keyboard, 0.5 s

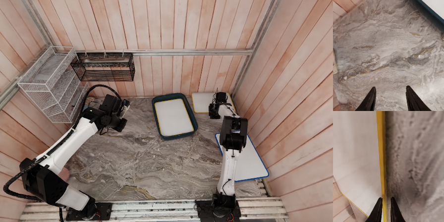R 310 865 697, -3 84 54, 0 54 -84, 14. L -246 671 474, 2 86 50, 88 22 -41, 45. Camera 881, 0 77 64, 100 0 0

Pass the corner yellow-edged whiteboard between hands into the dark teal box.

R> a11 r2 w17 k6 L> x1
